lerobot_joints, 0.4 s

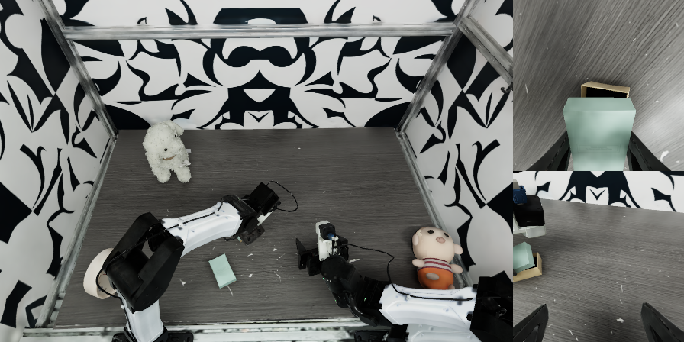R joints 57 70 13 29 40 19, 250 -116 97, 91 23 -35, 25 -97 1, 90. L joints -42 104 68 -36 -16 12, 314 76 49, 39 2 -92, -73 -61 -32, 50. Camera -104 56 876, 60 -1 -80, -1 -100 1
{"right_j1.pos": 57.0, "right_j2.pos": 69.9, "right_j3.pos": 12.7, "right_j4.pos": 28.9, "right_j5.pos": 39.6, "right_j6.pos": 18.5, "right_grip.pos": 99, "left_j1.pos": -42.3, "left_j2.pos": 104.3, "left_j3.pos": 68.2, "left_j4.pos": -35.7, "left_j5.pos": -16.3, "left_j6.pos": 12.0, "left_grip.pos": 55}

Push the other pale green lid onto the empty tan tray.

{"right_j1.pos": 57.0, "right_j2.pos": 69.9, "right_j3.pos": 12.7, "right_j4.pos": 28.9, "right_j5.pos": 39.6, "right_j6.pos": 18.5, "right_grip.pos": 100, "left_j1.pos": -41.5, "left_j2.pos": 105.0, "left_j3.pos": 68.4, "left_j4.pos": -33.3, "left_j5.pos": -16.0, "left_j6.pos": 13.2, "left_grip.pos": 52}
